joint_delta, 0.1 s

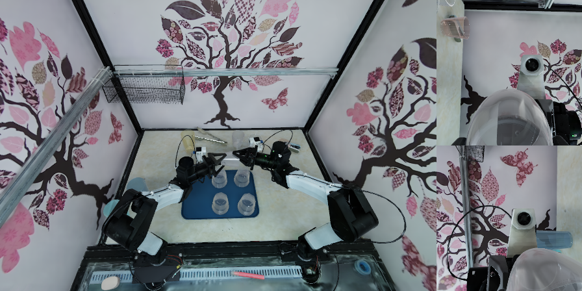R joints 24 87 48 35 -47 87, 340 -26 261, 34 94 -5, -2 -5 -100, 7. L joints -29 87 37 50 34 -91, 330 29 230, 48 -88 -2, 2 -1 100, 57. Camera -132 69 878, 64 -2 -76, -3 -100 1

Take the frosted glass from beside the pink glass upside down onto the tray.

R500500500500500500523 L500500500500500500460
